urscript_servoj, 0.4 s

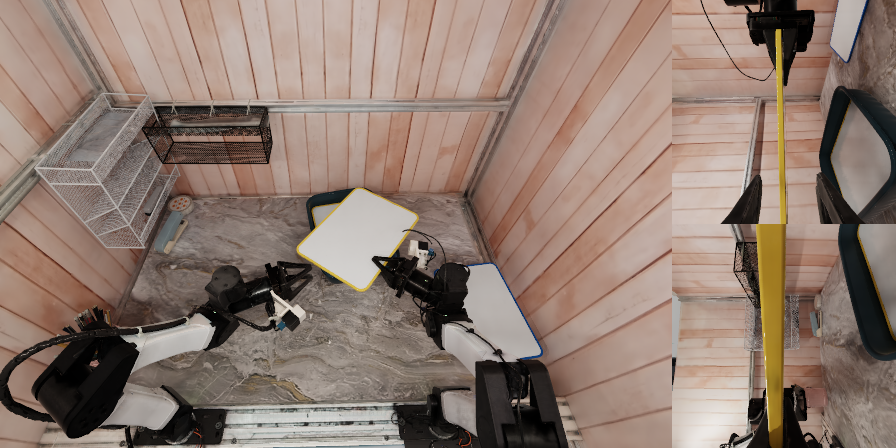R joints 1 71 22 48 -53 91, 314 -167 217, 59 81 -1, -3 1 -100, 6. L joints -34 83 31 52 33 90, 284 6 215, 40 -92 -2, -1 2 -100, 41. Camera -114 -60 881, 64 -1 -77, -2 -100 0
servoj([0.0180, 1.2363, 0.3871, 0.8332, -0.9202, 1.5815]) # right
rq_move(239) # right
servoj([-0.5877, 1.4473, 0.5381, 0.9016, 0.5783, 1.5745]) # left
rq_move(144) # left

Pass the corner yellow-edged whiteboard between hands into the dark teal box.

rq_move(255) # right
servoj([-0.6718, 1.6036, 0.6836, 0.9166, 0.5000, 1.5574]) # left
rq_move(162) # left
